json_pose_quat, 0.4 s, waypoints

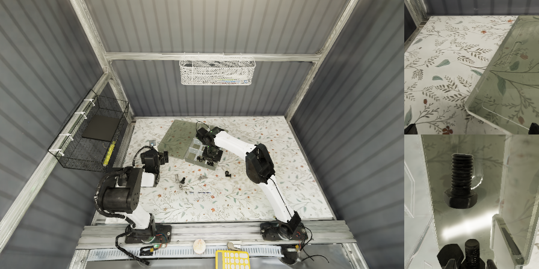R 359 0 40, 3 -4 -100, -36 -93 3, 25. L 399 326 81, 89 19 -42, 16 -98 -9, 94. Camera -129 71 877, 63 -1 -77, -2 -100 0
{"right": {"position": [0.359, 0.000, 0.040], "rotation": [0.018, 0.983, -0.183, 0.018], "gripper": 0.025}, "left": {"position": [0.399, 0.326, 0.081], "rotation": [0.082, -0.840, -0.045, -0.534], "gripper": 0.094}}

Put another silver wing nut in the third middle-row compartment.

{"right": {"position": [0.337, 0.020, 0.108], "rotation": [-0.020, 0.989, -0.115, 0.089], "gripper": 0.027}, "left": {"position": [0.399, 0.327, 0.081], "rotation": [0.082, -0.840, -0.046, -0.535]}}
